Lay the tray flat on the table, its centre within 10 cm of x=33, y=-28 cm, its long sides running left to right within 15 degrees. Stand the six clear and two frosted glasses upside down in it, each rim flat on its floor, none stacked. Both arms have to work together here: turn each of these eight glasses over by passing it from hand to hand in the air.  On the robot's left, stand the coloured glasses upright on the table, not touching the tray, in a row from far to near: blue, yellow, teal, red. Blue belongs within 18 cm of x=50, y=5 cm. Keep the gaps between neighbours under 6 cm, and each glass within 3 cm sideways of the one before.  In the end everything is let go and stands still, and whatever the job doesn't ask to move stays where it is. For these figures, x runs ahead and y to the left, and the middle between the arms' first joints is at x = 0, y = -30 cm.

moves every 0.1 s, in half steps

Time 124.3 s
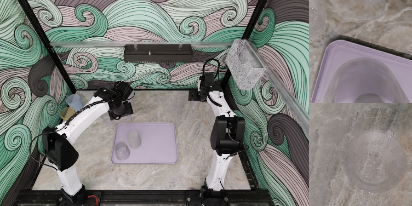C550 R569682418497580559600506497096 L459672377497593537595490531071

R527516510497502488500 L478514493490492519490
R524516506496504491500 L480514493492492517490
R519514501496504493500 L482514492491494515490
R514512499495504497500 L482512494493494512490
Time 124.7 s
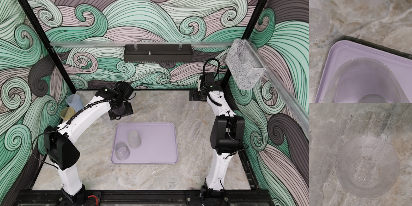C550 R571682419500580560600502497096 L459673377494593536595494532071

R512514499495504497500 L482512494493494512490
R512514497496504499500 L484512496494494510490
R512514497496504499500 L488508495496496507490
R510512498496504499500 L493502498
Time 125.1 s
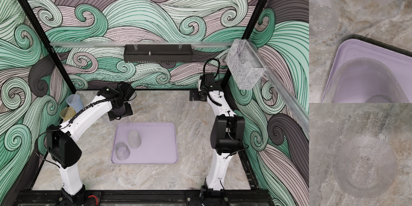C550 R572683419501580560600502496096 L457674376489594534594499534071

R508512498
R503508497
R501502496
hold
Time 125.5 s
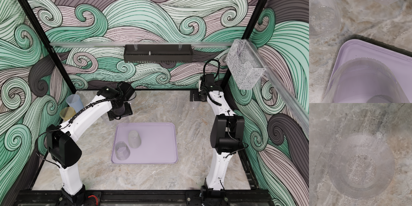C550 R573684419502581559600501496096 L457674376488593534594499535071

hold
hold
hold
hold
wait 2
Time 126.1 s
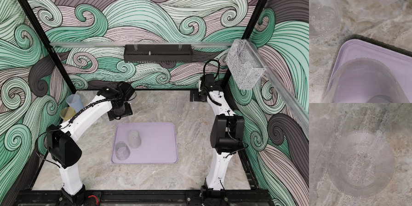C550 R573684419502581558600501496096 L457674376488593533594499535071

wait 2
R501524510 L503524497
R502554518 L505546495
R503572530 L503574495
R503592536 L504580499
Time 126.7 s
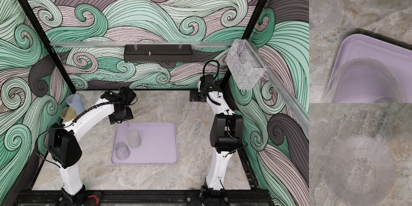C550 R573688422502581559600501495096 L456684374486594530594503534071

R502584531 L508558506507500494490
R502568531 L509546512510500491490
R500548533 L512540514512500491490
R501538535 L508542508511500493490
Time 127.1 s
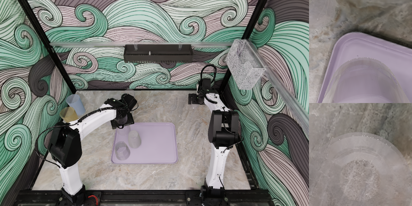C550 R573699425502582557600501495096 L456695374486594530594503534071

R501530535 L506536507509500494490
R501516527 L508516508509500494490
R501510527 L506512507507500494490
R501508527 L505514505505500495490
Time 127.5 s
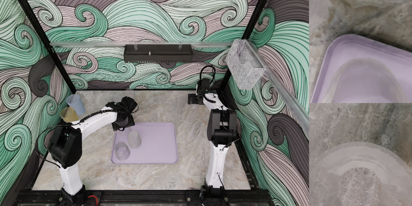C550 R574701428502582557600501495096 L457699376488594533594500534071

R501510529 L502520500
R500516525 L501522498
R499518521 L501522498
R501518518 L501522498
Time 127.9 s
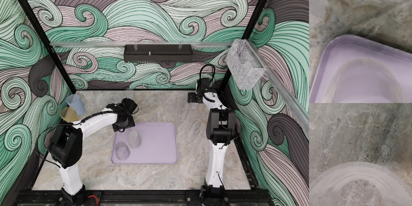C550 R574701431502581558600501495096 L457701376488593534594499534071

R501518518 L501524498
R500516515 L501522496
R498516509 L501520496
R499516502 L499516496
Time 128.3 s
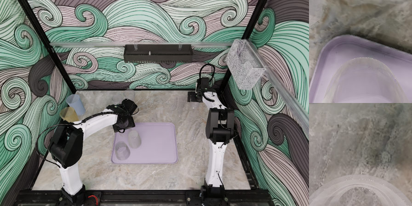C550 R574702433502581559600501495096 L457703376489593534594499534071

R498516500 L499512496
R498516500 L499512494
R498514500 L499512494
R499510502 L498512492
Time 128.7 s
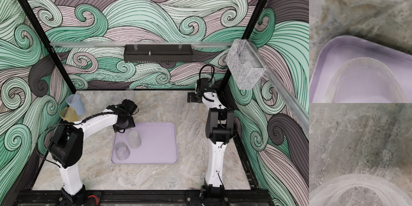C550 R574703433502581558600501495096 L457703376489593534594499534071

L499510494
L499508494
R499496502 L499508494
R500496502 L499508494
L499508494
L499508494
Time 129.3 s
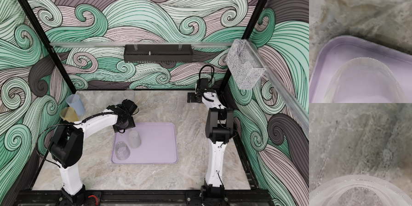C550 R574704433502581558600501495096 L457703376489593535594498534071

R500498500502500500471 L499508494498500500526
R500498500502500500471 L500508494498500500526
R500498500502500500484 L499506494498500500520
R500498500500500500486
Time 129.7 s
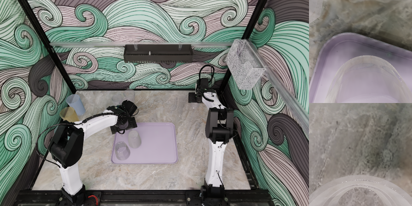C550 R574704433502581558600501495081 L457705375488593534594499534096

R500498500500500500486 L502496500
R500498500500500500486 L502496500
R500490500 L502488500
R500480500 L502480500
R490462492499500504490 L502458500501500496500
R482446486499502511490 L504434499500500494500
R460436473497504521490 L508416500504504484500
R442426459498504532490 L510404498506506476500
